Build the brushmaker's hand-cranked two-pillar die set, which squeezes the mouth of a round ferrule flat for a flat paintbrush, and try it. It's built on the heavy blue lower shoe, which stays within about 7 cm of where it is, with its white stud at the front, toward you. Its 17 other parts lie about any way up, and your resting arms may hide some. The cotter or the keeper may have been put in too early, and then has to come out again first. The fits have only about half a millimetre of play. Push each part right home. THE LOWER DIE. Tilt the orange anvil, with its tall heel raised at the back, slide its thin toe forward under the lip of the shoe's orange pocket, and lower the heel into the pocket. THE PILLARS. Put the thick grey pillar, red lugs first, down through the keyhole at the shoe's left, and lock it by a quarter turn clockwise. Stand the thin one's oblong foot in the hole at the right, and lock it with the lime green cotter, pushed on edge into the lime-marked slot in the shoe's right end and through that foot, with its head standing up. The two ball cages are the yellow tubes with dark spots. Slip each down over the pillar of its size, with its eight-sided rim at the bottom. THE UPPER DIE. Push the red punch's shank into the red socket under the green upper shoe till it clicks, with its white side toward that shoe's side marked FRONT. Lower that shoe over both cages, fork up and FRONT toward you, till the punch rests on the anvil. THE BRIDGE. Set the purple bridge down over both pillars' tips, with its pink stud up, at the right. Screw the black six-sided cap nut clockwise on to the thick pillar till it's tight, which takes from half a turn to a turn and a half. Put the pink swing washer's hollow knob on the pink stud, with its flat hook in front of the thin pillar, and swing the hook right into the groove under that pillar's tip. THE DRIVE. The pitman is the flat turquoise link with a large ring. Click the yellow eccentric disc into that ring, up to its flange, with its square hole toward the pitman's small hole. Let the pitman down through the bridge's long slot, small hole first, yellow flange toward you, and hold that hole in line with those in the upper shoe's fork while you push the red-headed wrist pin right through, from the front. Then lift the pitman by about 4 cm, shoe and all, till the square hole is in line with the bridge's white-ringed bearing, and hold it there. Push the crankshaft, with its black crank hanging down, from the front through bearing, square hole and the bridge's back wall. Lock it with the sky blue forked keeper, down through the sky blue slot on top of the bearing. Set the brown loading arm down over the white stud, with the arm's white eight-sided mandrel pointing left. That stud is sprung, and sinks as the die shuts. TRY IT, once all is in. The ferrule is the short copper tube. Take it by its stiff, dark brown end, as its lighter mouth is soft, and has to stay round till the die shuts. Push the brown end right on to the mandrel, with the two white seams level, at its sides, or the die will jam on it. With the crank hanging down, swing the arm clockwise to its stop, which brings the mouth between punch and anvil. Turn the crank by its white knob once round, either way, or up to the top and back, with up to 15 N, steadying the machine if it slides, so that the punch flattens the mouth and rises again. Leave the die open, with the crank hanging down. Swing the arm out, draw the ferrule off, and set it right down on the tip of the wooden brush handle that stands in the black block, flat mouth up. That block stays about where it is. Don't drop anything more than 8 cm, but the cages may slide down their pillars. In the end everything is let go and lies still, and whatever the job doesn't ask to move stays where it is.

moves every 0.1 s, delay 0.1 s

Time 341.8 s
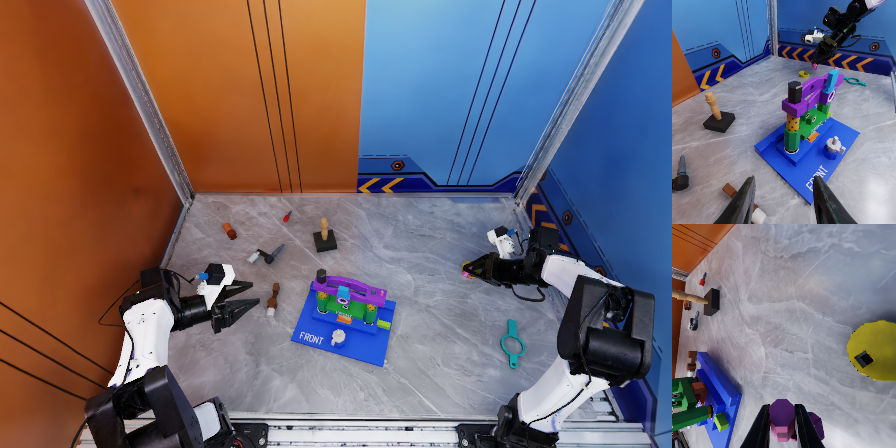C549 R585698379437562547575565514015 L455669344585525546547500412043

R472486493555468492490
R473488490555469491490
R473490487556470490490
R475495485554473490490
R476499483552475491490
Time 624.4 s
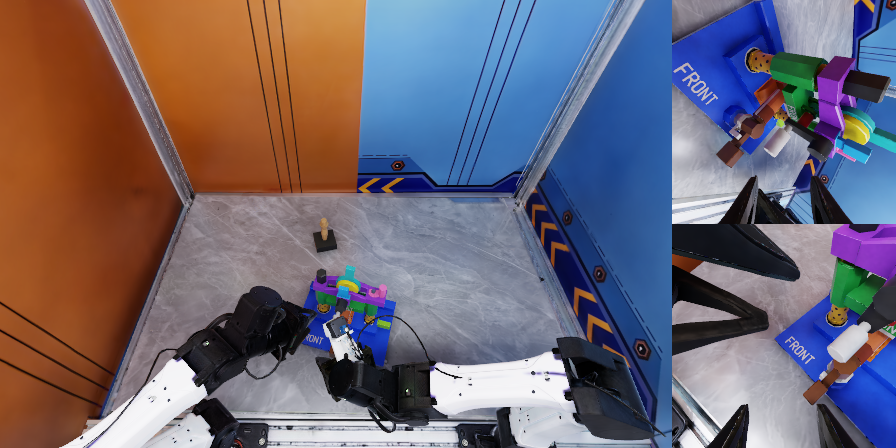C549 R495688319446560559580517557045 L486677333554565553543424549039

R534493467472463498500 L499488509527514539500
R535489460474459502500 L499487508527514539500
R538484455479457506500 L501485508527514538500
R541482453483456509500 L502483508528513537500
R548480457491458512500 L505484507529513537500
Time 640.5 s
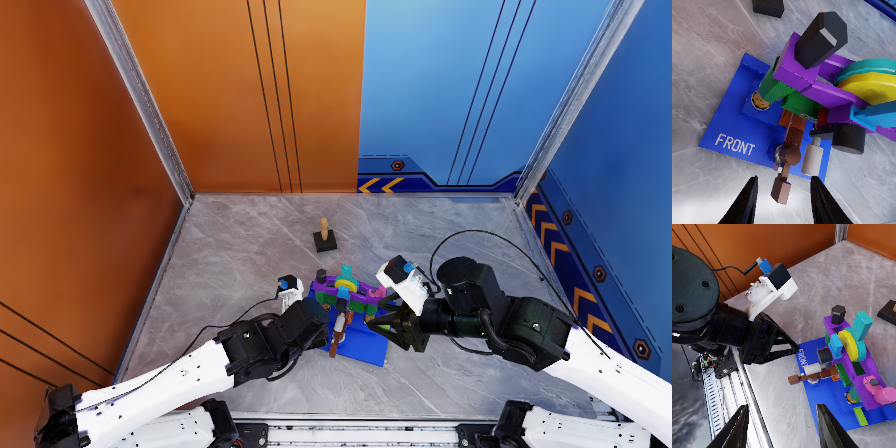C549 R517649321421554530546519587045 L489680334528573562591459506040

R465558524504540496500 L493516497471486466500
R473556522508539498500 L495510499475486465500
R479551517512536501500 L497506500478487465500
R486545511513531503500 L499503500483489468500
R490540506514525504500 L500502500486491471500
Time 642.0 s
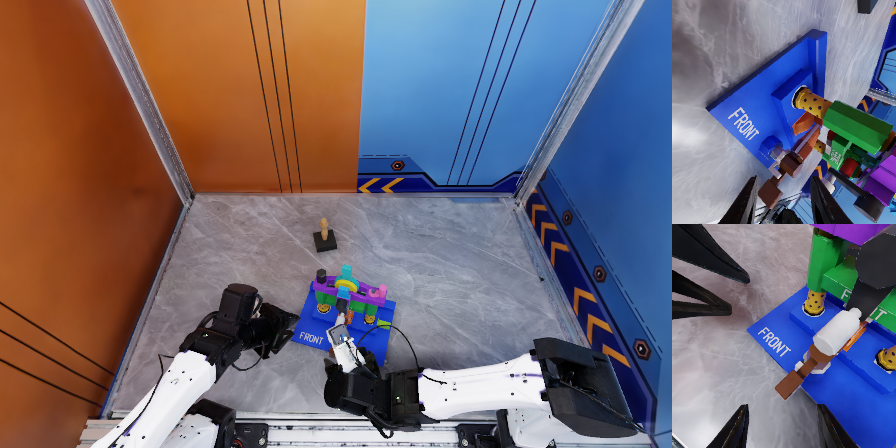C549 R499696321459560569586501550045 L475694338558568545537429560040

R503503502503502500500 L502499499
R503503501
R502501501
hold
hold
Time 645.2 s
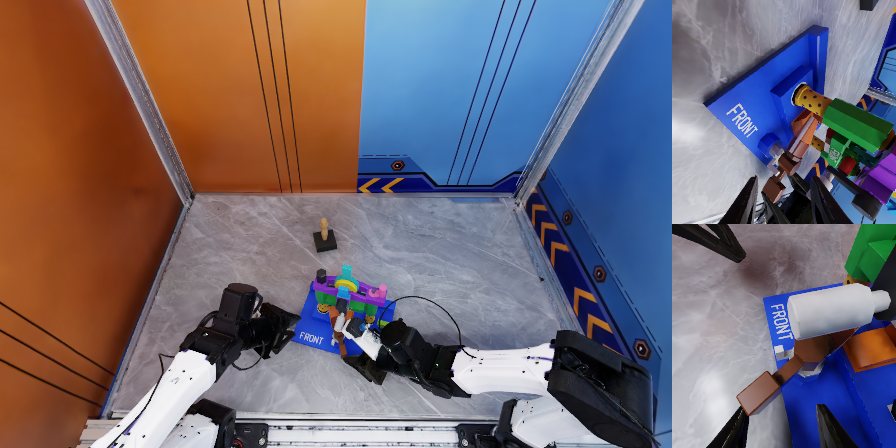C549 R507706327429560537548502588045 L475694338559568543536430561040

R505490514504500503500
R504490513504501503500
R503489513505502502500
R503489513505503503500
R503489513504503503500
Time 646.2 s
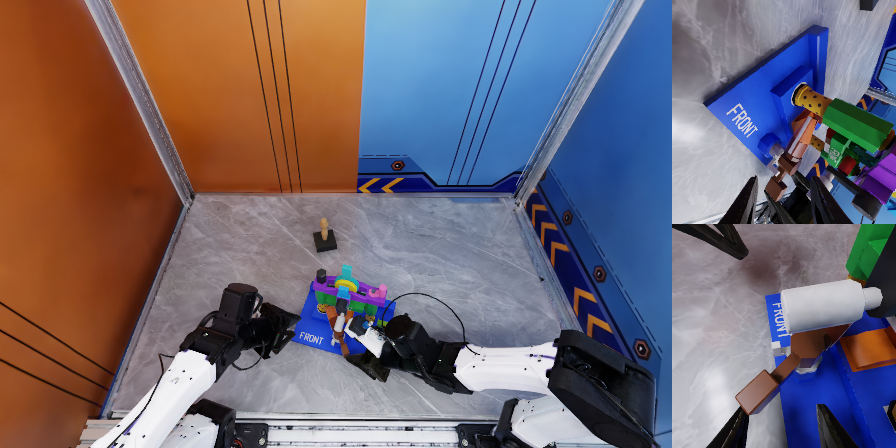C549 R509706328428560534544502590046 L475694338559568543536430561040

R500490511504504502466
R500490511504504502466
R500489515505506503480
R499486521507508504500
R499486521507508504500
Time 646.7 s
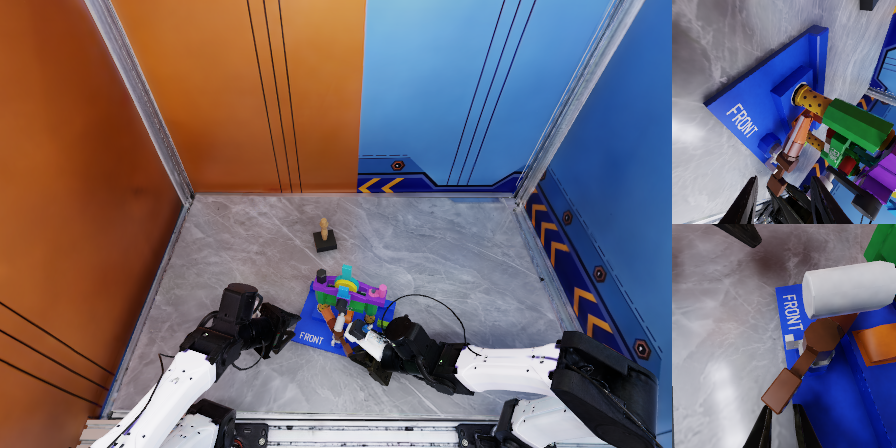C549 R509707325427562529540504591013 L475694338559568543536430561040

R498486521507508504500
R498486521507508504500
R498486521507508504500
R498486521507508504500
R498486521507508504500
R498486521507508504500
R498486521507508504500
R498486521507508504500
R498486521507508504500
R499493511503504502521
R500500501500500500521
R499500498499499500512
R501498490499497500500
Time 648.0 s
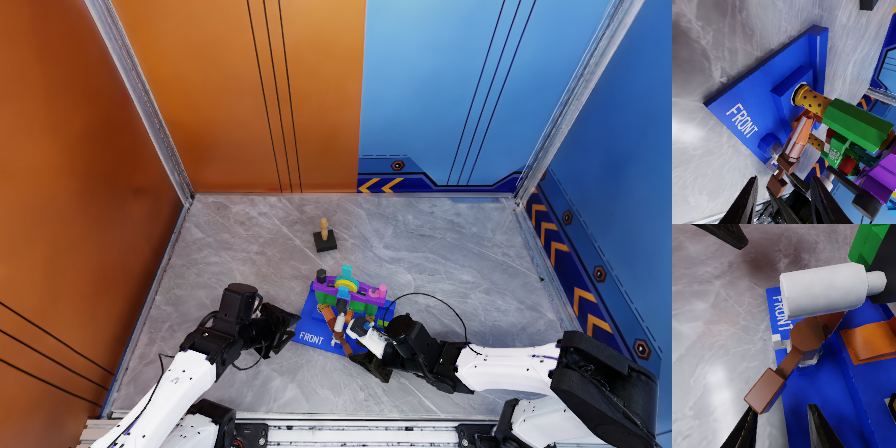C549 R510707327428562532543503590033 L475694338559568543536430561040

R505495487499497500500
R507494485499500500500
R507496483498503500500
R502500482497508499500
R498503481496513500500
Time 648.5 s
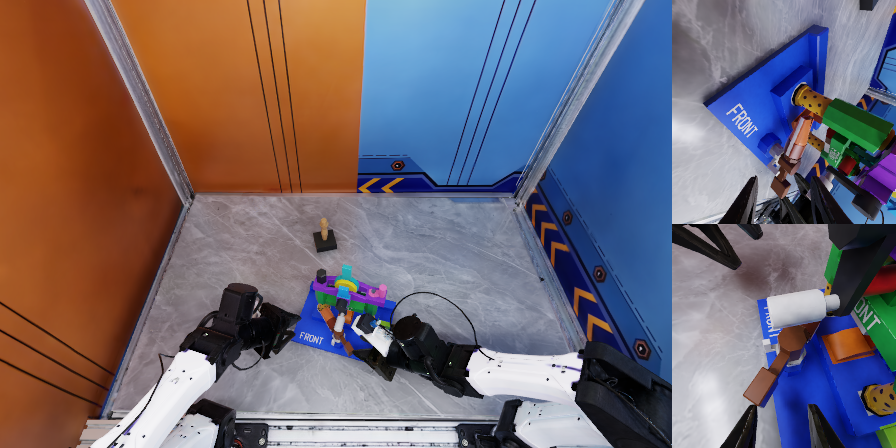C549 R512702328429558540549499587033 L475694338559568543536430561040

R497506482496517499500
R499505486496521500500
R499503490497523500500
R498500493498524501500
R497500494498525501500
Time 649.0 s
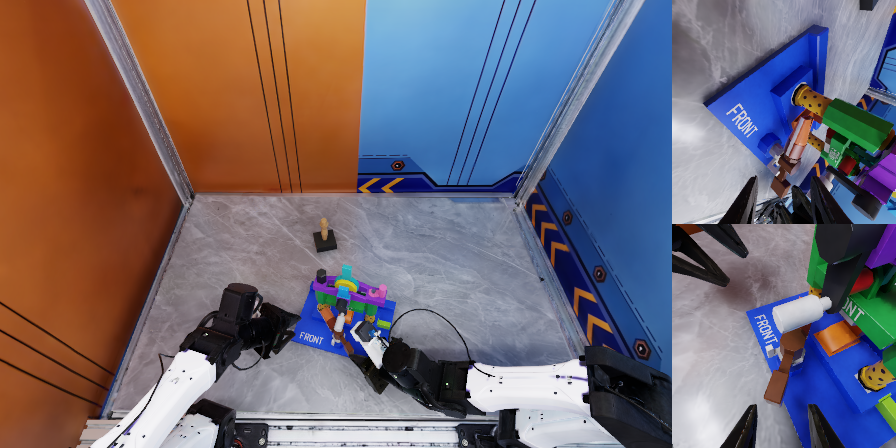C549 R511699325439554558568499573033 L475694338559568543536430561040

R499502493498525500500
R501506493497518499500
R504509494497510497500
R506512493496504496500
R502513490496499495500
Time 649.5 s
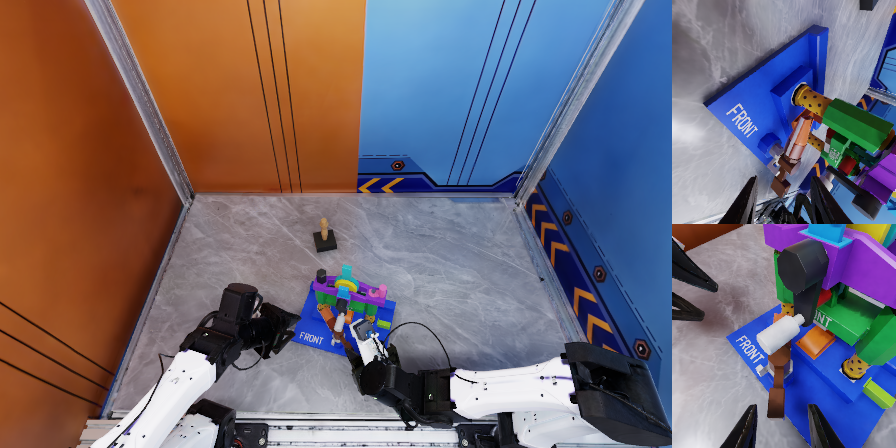C549 R510696326454550573585501553033 L475694338559568543536430561040

R499513489496497496500
R497512488496496496500
R497511489496496497500
R497508491496496497500
R497504494497497499500
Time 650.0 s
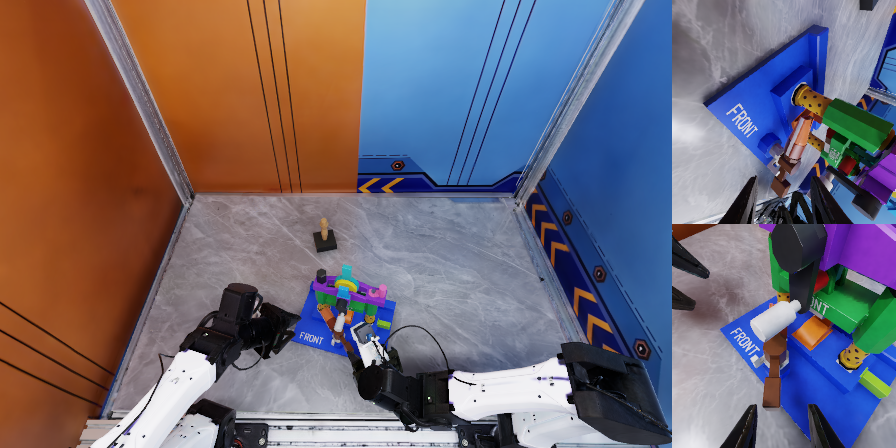C549 R511698325456553573585499552033 L475694338559568543536430561040

R497502496
R498501498
hold
hold
hold
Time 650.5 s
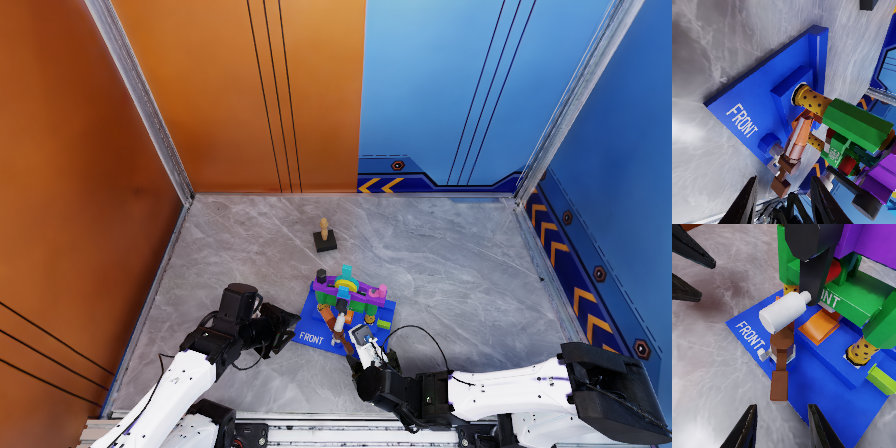C549 R510699323455555570584500554033 L475694338559568543536430561040

hold
R494501503501498501500
R488504506501495503500
R487506510501495503500
R489507513501497502500
R489507512502497501500
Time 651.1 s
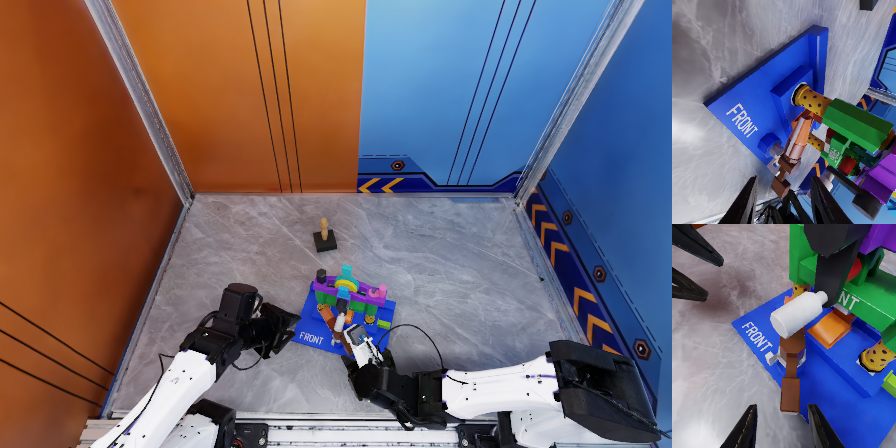C549 R507701324452555568582501557033 L475694338559568543536430561040

R488508511502495500500
R491503508502488501500
R494497505502482501500
R499495503502478502500
R502495500502476501500
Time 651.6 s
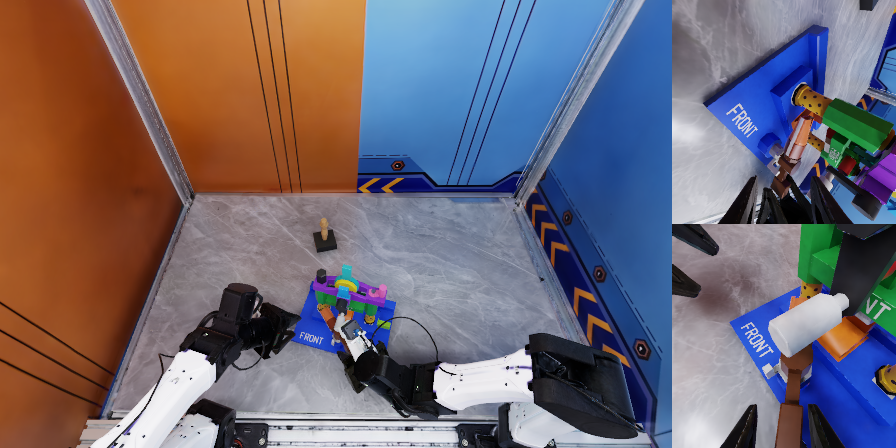C549 R505705328447556563577500564033 L475694338559568543536430561040

R501493499503475502500
R500493498503475502500
R501494498503480502500
R501494499503485502500
R502494500503489502500
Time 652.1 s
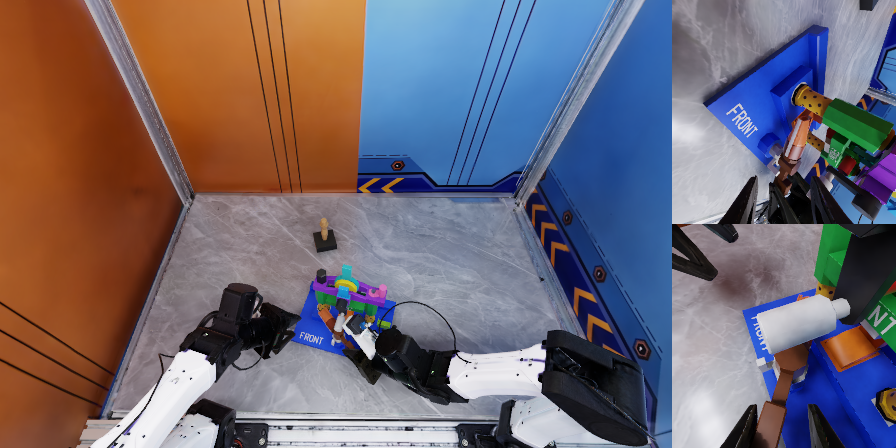C549 R507705330434557549560500580033 L475694338559568543536430561040

R503494503503492502500
R505495505503494502500
R505494504502496502500
R504495502502497502500
R503495500502497502500
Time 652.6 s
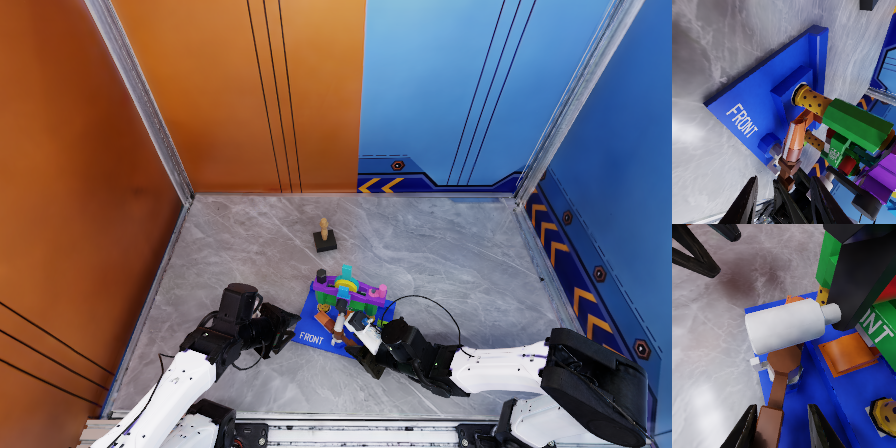C549 R508705332431557545555500583033 L475694338559568543536430561040

R502496499502498502500
R503496500502498502500
R503496500502499502500
R503496500503499502500
R502495500502499502500
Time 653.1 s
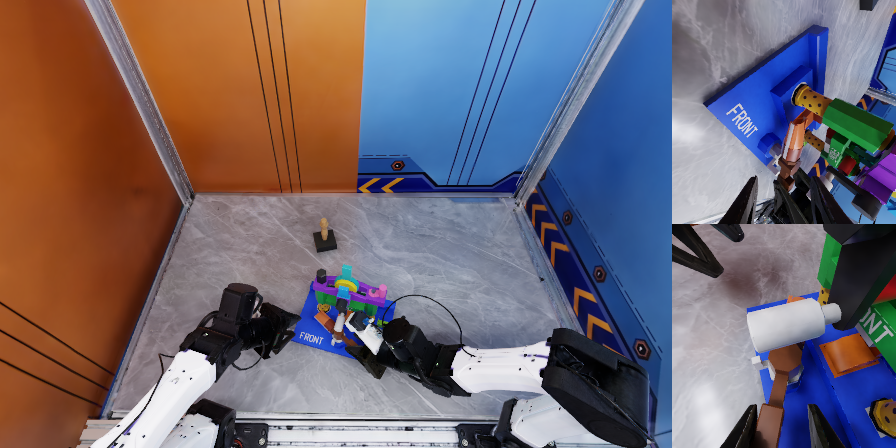C549 R508705332430557544554501584033 L475694338559568543536430561040

R500496501
R500497501
hold
hold
hold
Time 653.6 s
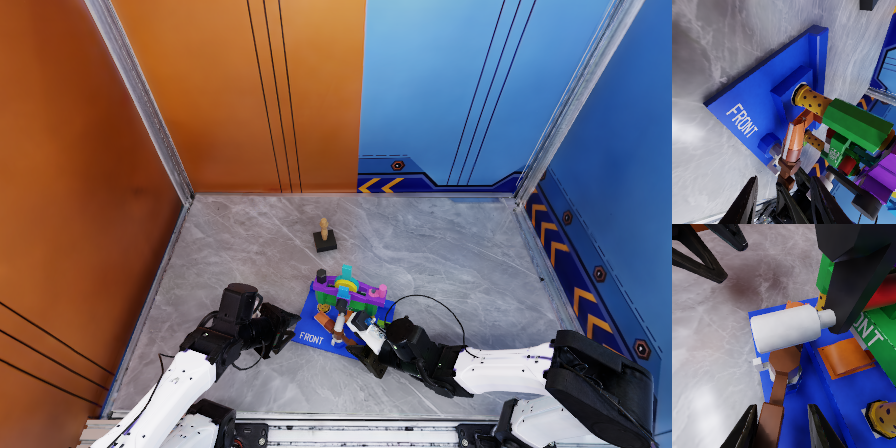C549 R508704332429554544553500585033 L475694338559568543536430561040

R500501500500500499478
R500500500500500499478
R500500500500500500488
hold
hold
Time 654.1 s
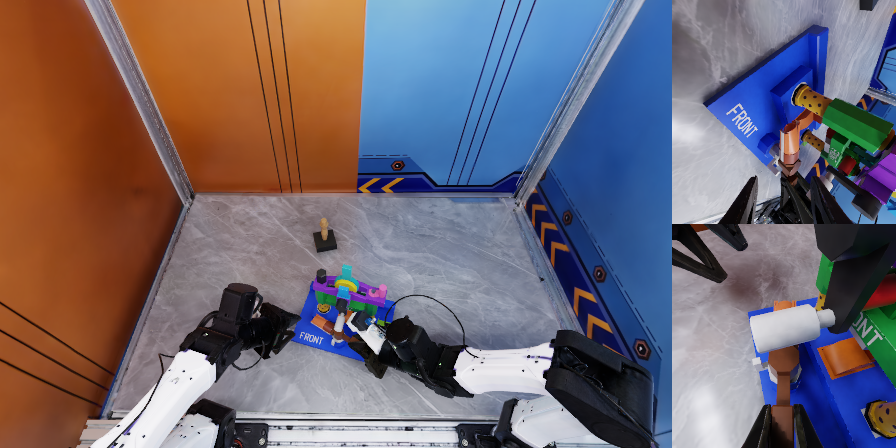C549 R508704332429554544553500585014 L475694338559568543536430561040

hold
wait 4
L506499502501498499512
L512497505502495498512
L524498507503496497507
L532501508503496496500
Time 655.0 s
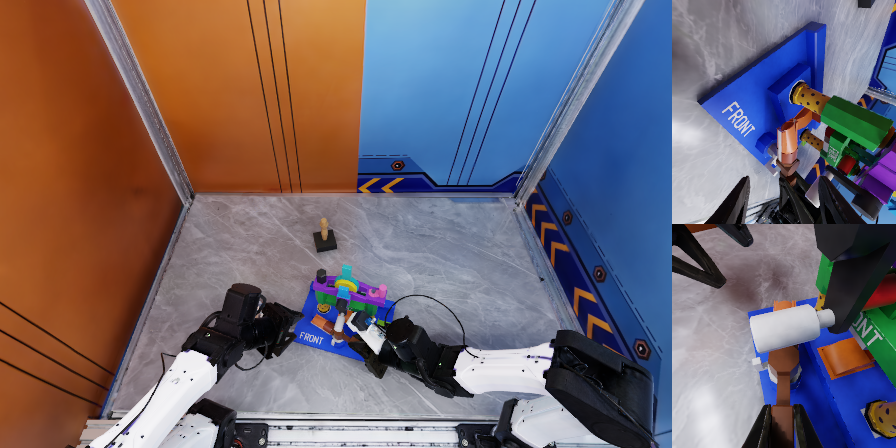C549 R508704332429554544553500585014 L478693338559567544536429560051

L534509511502496496500
L532516513502496496500
L525520514501496497500
L520520513501497497500
L516513513502497497500
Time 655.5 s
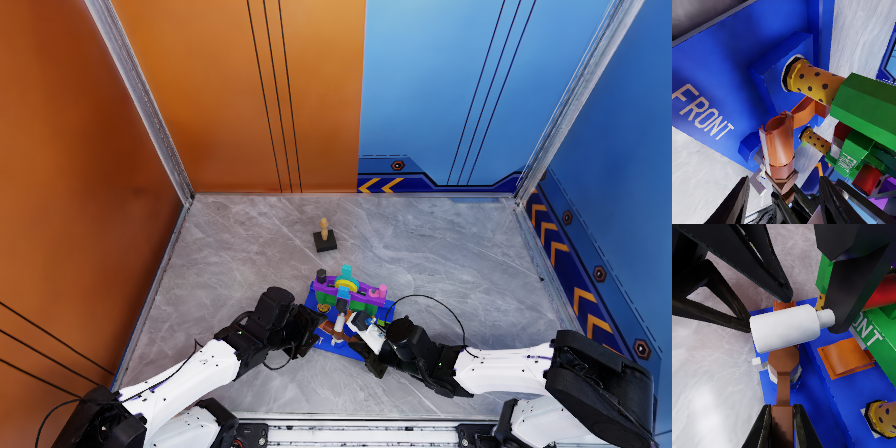C549 R508704332429554544553500585014 L491699340561567542537429560052

L513513510501497497500
L510514506500498498500
L507515503499498499500
L504512501
L501508500
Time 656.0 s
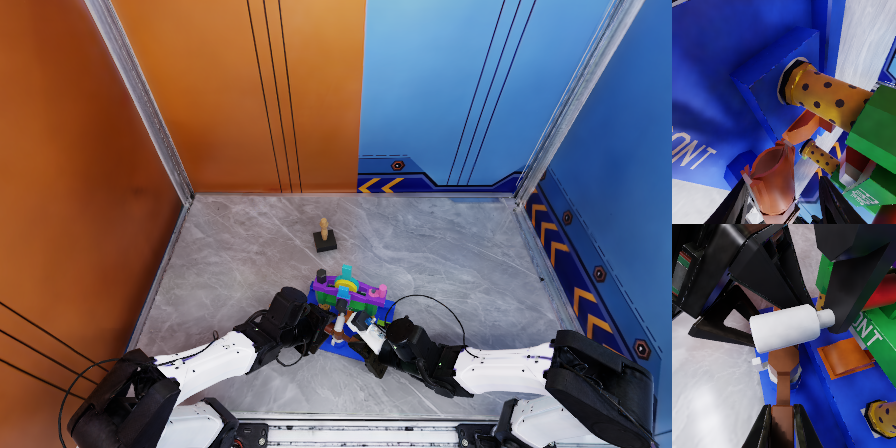C549 R508704332429554544553500585014 L496704343561567543536429560052

L500505499
L499505498
L498506497
L498507496
L498506497
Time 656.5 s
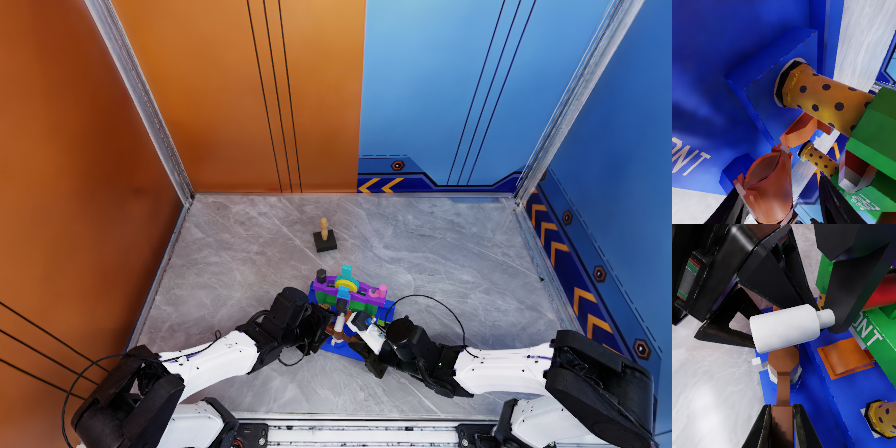C549 R508704332429554544553500585014 L496705343561566544535428560052

L499504498
hold
hold
hold
hold
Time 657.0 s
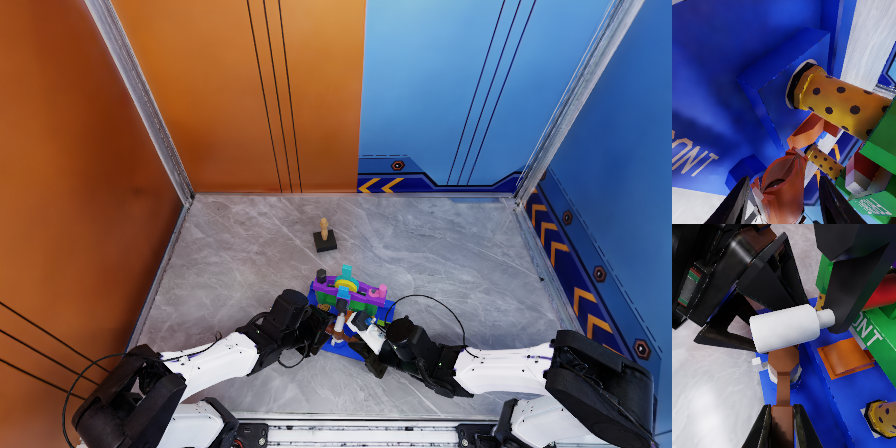C549 R508704332429554544553500585014 L496706343560567544535429561052

L500501499500501500495
L500501499500501500495
L500500499500501500490
L500500500500501500490
L500500500500501500490
L500499500500500500490
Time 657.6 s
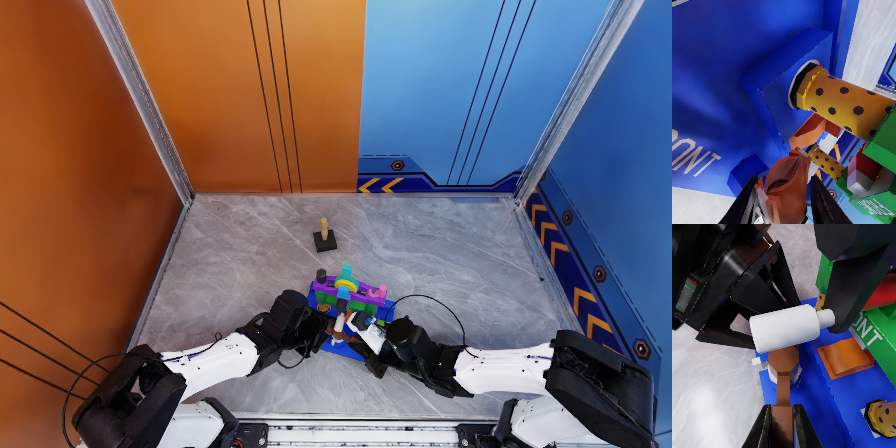C549 R508704332429554544553500585014 L496706343560567543535429561038

L500499500500500501490
L500500500500500501490
L500499500500500500490
L501499500500500500490
L501499500500500500495
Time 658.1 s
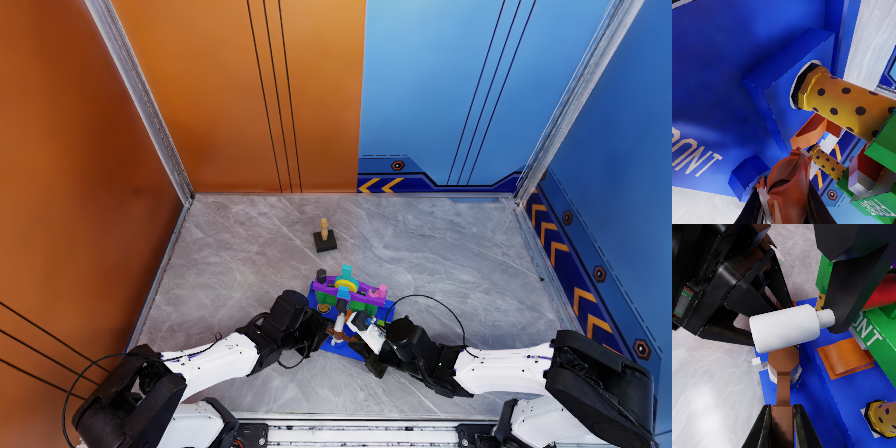C549 R508704332429554544553500585014 L496706343560567543535429561026

L500499500500500500495
L501499500500501500495
L501499500500501500505
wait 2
R500500500500500500520 L496500502500502500500
R500500500500500500520 L491500503500504501500
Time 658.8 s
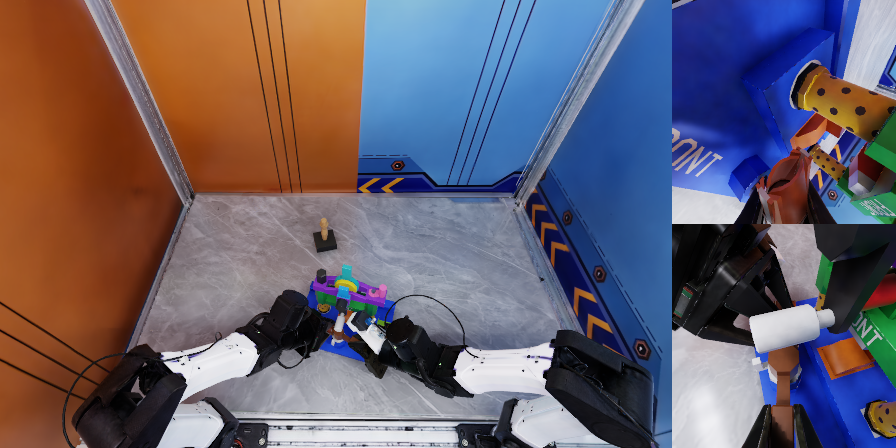C549 R508704332429554544553500585014 L496706343560567543535429561026

R501501500500500499512 L484500508500505501500
R502503500 L478501512500505501500
R508501496499500498500 L473499515505506503500
R514500492498500496500 L472498515509508504500
R521496487498500496500 L471495515515512507500
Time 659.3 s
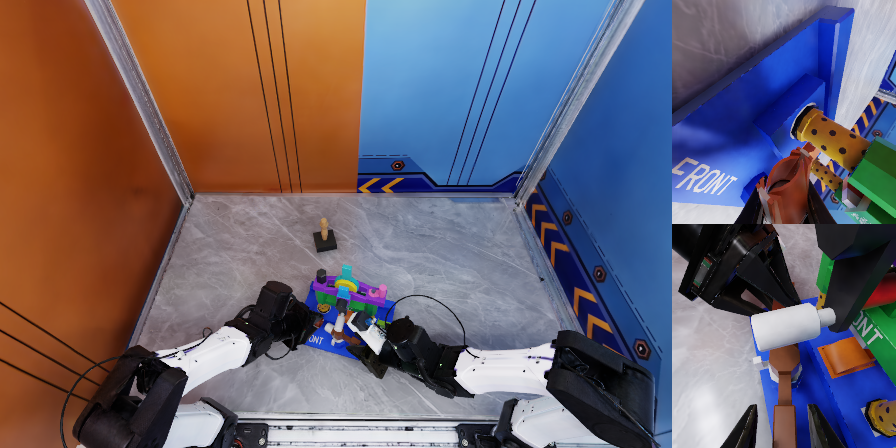C549 R509703331429554544553500585033 L487707348559568543538429560026

R526496485497500495500 L469492515520514510500
R523492487496500493500 L466490514526516515500
R517489490495500492500 L464488513530518518500
R508473497495500493500 L467484516533519521500
R501455502496500495500 L471483519533519524500
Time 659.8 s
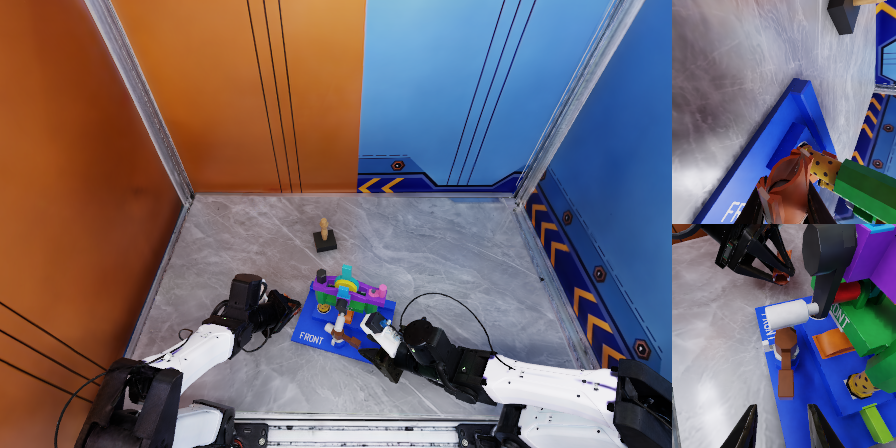C549 R515696327429556543552500585033 L472704355554565554555425536026

R497437508498500499500 L481472533534520526500
R498431510498500500500 L488459548537520527500
R497432519499500502500 L497445564538519525500
R494433526499499504500 L502441571537516524500
R489442537500499505500 L509443572534514522500
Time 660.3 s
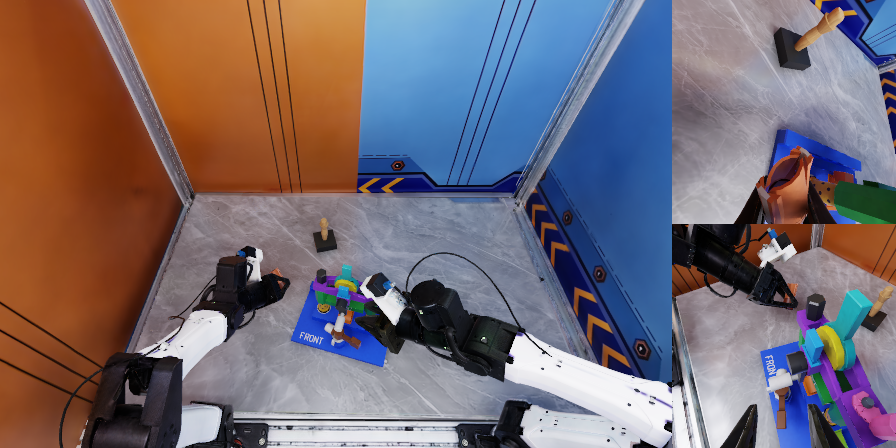C549 R512665333426549546554503584033 L466693370549558565579439495026

R484451543501499506500 L515445571532512521500
R481465551502498506500 L523448569532512520500
R481471556504498507500 L527448568532511519500
R482476567506499508500 L532452569533510518500
R483478573509499509500 L534454570534509517500
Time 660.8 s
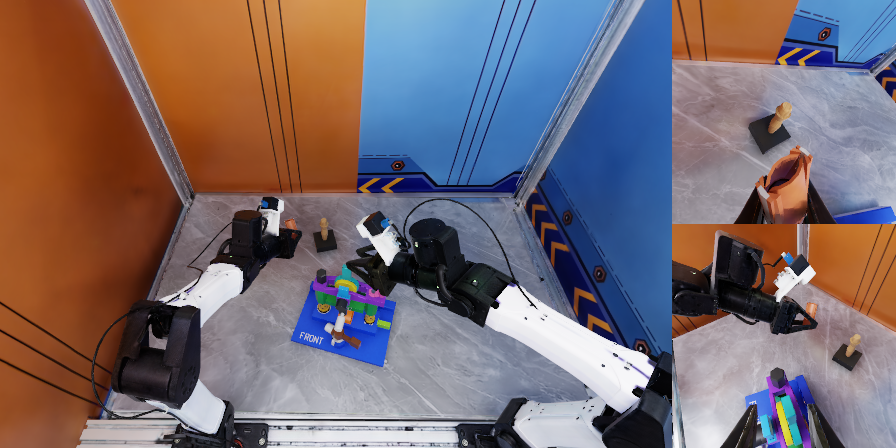C549 R507647355423541549556507583033 L474676397548545575587467463026

R487484578510499509500 L536467565533507515500
R491490579511498509500 L536479559532506513500
R497500578512498508500 L527500542525504509500
R501506577513498508500 L519514530519503505500
R505515574513498507500 L508519516513501502500
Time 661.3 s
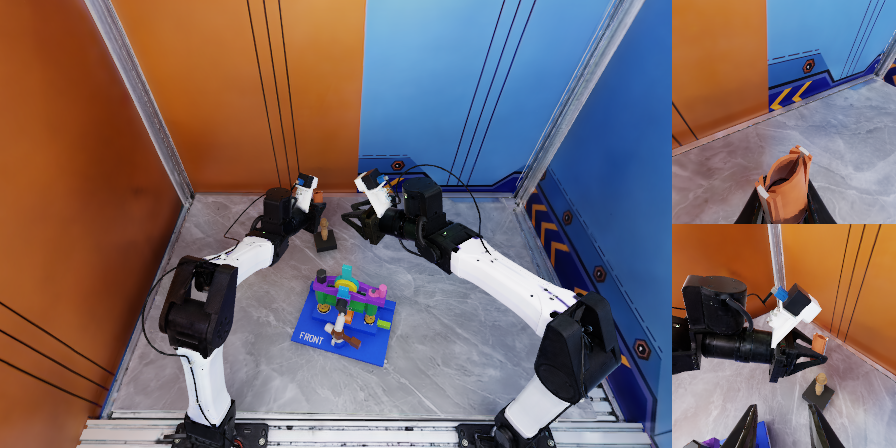C549 R506648387422530554558506581033 L489675418551532580585495447026

R508520572513499507500 L503518509510500500500
R512528566513499506500 L501513504508499499500
R514535561513499505500 L501512502506499499500
R516544552513499504500 L501507502504500499500
R516551546512499503500 L501502502504500499500
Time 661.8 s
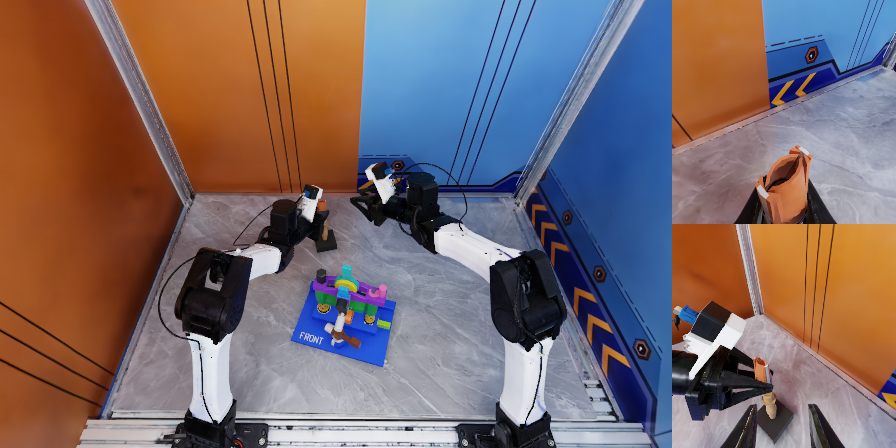C549 R512664414421521558560503580033 L490684420551529581585499447026

R514555534510499502500 L500499501504500499500
R513557526509499502500 L500498501504500499500
R510552515508499501500 L500499501503499499500
R508550508507499501500 L500500501503499499500
R506547501504500500500 L500500501503500499500
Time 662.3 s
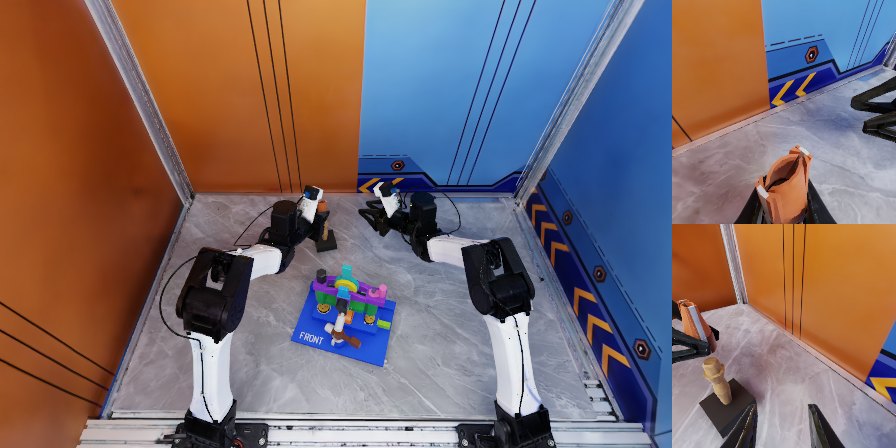C549 R519687426421516560560499580033 L490685420551528581585500447026

R505546498
R504541496500500499500
R504536497
R504526498
R503519499
